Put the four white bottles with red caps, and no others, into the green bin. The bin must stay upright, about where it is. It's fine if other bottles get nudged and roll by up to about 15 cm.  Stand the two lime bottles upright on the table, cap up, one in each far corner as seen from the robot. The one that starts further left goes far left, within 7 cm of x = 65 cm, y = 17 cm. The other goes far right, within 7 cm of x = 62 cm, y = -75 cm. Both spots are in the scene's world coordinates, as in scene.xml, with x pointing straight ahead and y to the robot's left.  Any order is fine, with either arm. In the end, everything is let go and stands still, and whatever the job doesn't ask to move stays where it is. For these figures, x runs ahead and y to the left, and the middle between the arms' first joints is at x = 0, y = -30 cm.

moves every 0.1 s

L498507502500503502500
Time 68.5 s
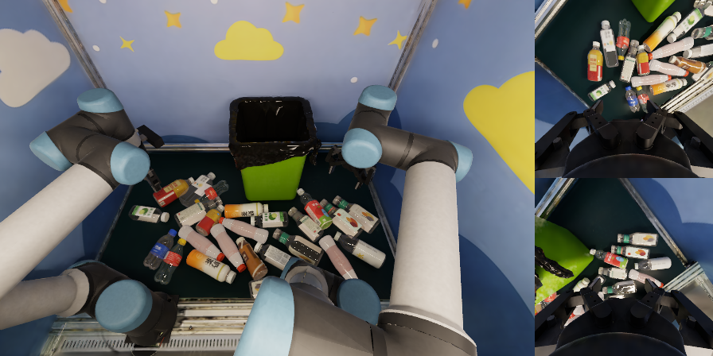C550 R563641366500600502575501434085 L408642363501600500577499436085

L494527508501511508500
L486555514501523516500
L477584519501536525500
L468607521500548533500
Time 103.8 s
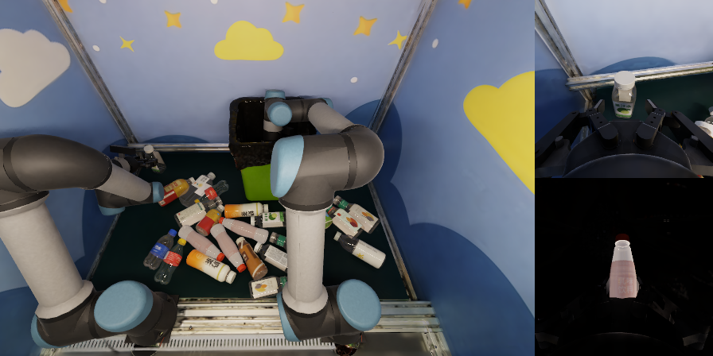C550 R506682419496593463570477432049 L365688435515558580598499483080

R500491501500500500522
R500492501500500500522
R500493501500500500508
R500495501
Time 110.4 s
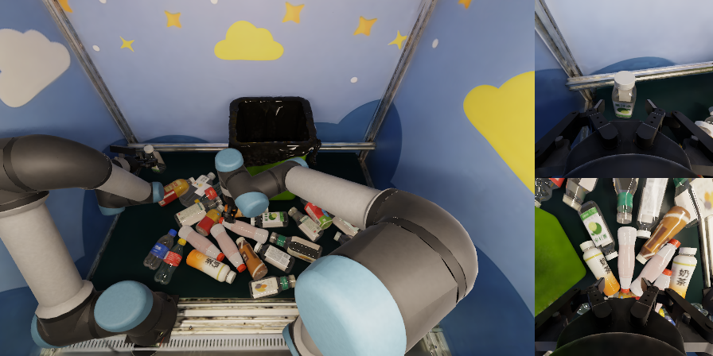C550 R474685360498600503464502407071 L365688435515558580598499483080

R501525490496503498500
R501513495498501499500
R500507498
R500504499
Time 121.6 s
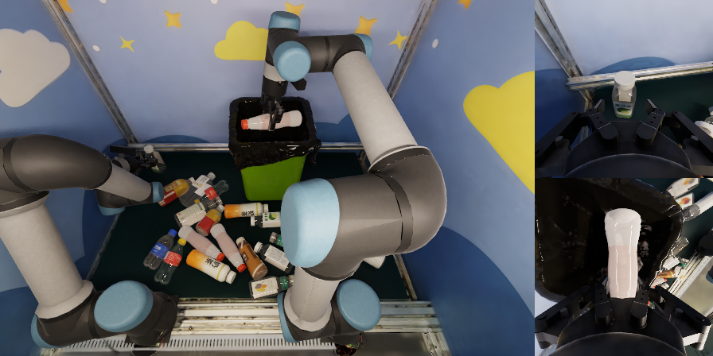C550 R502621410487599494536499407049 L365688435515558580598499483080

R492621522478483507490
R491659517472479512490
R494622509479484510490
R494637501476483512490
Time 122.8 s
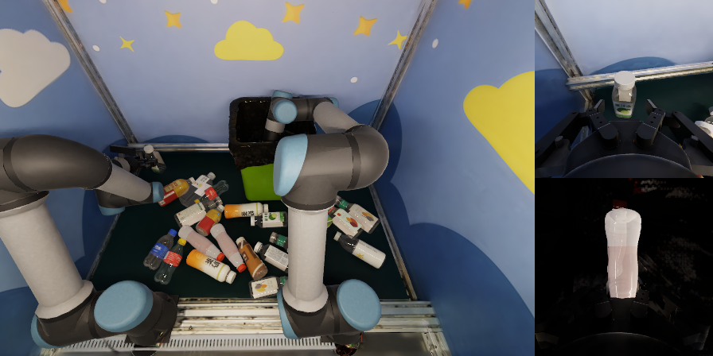C550 R499679414478587456561477424049 L365688435515558580598499483080

R500503499
hold
hold
hold
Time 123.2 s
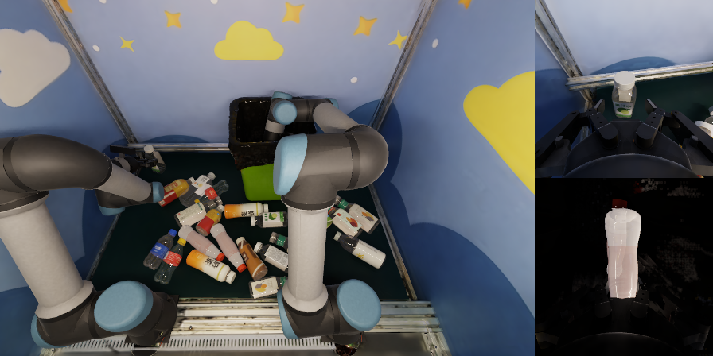C550 R499680413478587455561477424049 L365688435515558580598499483080

R500498500500500500522
R500496500500500500522
R500494500500500500522
R500491500500500500522
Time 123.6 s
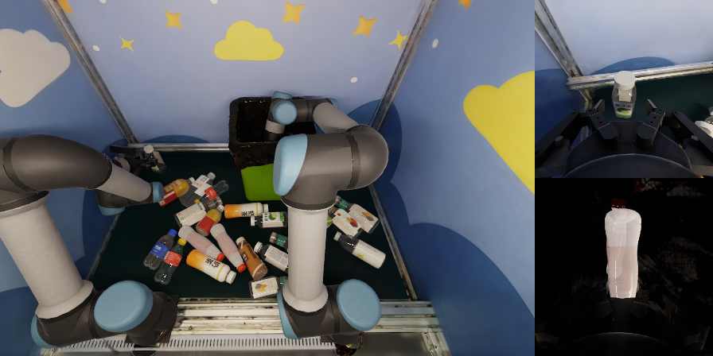C550 R499680413478586455561476424056 L365688435515558580598499483080

R500491501500500500522
R500492502501500500507
R500493502
R500494502
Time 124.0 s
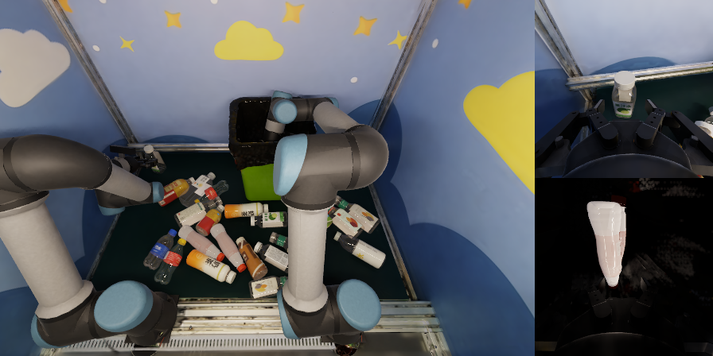C550 R499679413478586455561476424071 L365688435515558580598499483080

R500494502
R500495502
R500495502
R500497501
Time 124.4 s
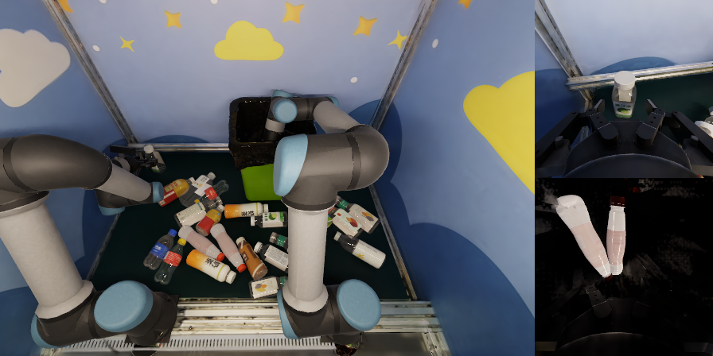C550 R499678413478587455561477424071 L365688435515558580598499483080

R500498501
hold
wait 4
R499497502
R496485508502502496500
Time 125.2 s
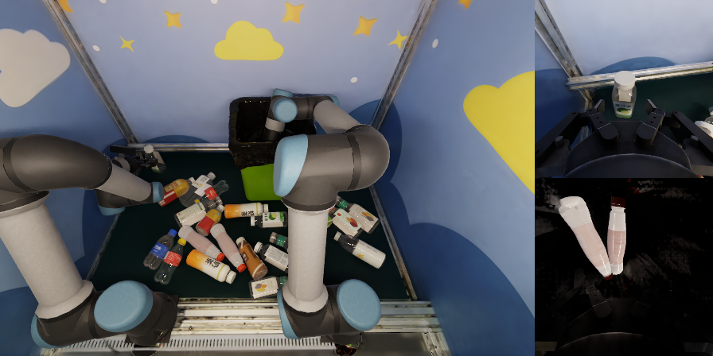C550 R499677414478587456561477424071 L365688435515558580598499483080

R490467516505504492500
R483444524509507487500
R475420529513510483500
R468395531518514480500
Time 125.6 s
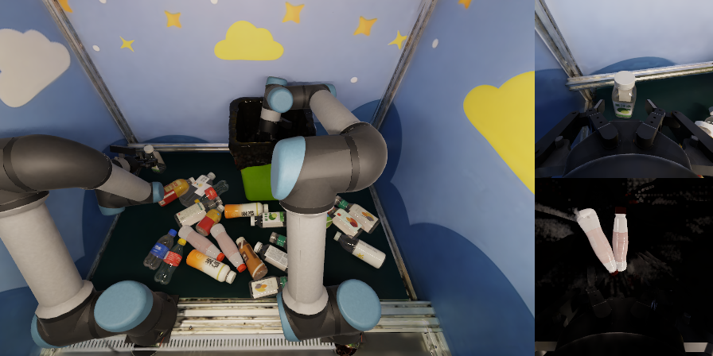C550 R496666419484591463555477420071 L365688435515558580598499483080

R462374528522518478500
R469397519518515483500
R466385512521517484500
R465376504524519486500
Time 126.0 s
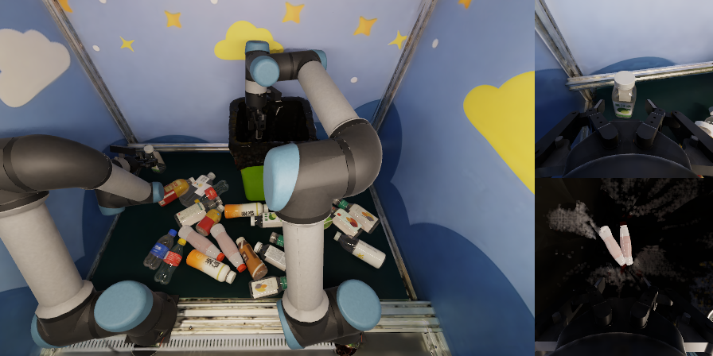C550 R489639425495598480540483410071 L365688435515558580598499483080

R472400500519515490500
R471388493522518491500
R472383485523519493500
R473377478525521494500
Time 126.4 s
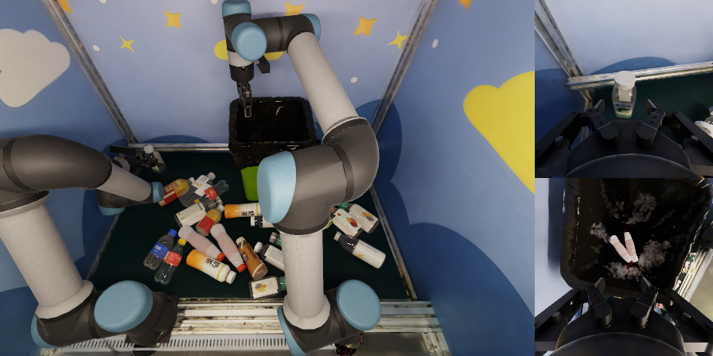C550 R482612425502600498525498403071 L365688435515558580598499483080

R479403480520517496500
R482409477519516498500
R486424477516514499500
R489439480513511500500
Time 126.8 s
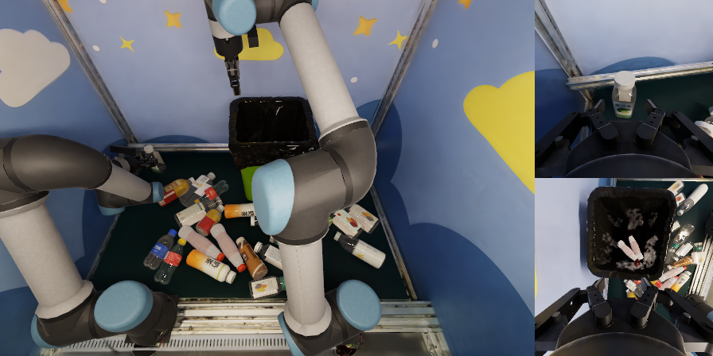C550 R477589420506599514511514402071 L365688435515558580598499483080

R493458485509507500500
R495474489505504500500
R497486493503502500500
R498493496
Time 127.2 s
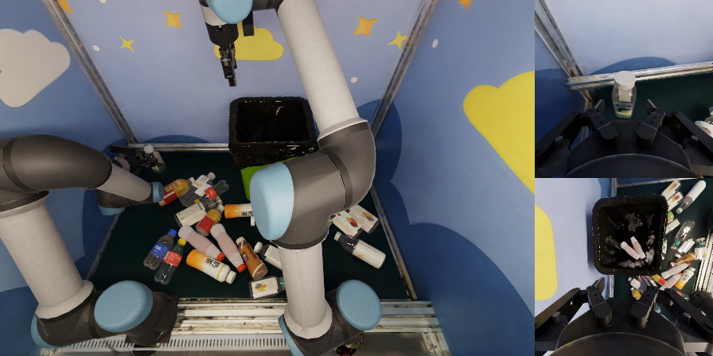C550 R476581418507598520506519402071 L365688435515558580598499483080

R498497497
R498499498
R498500498
hold
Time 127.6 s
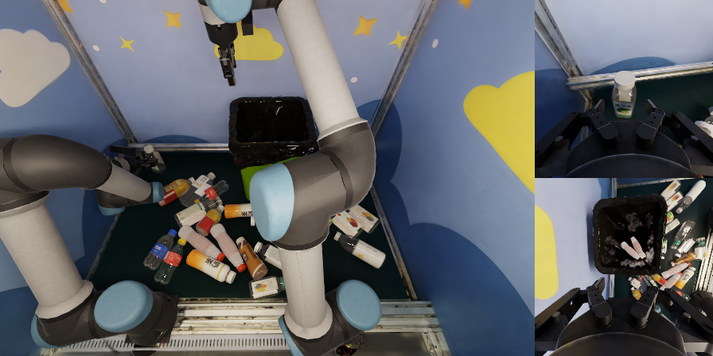C550 R476581417507598520506520402071 L365688435515558580598499483080

hold
hold
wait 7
R499502500
R494510500499503501500
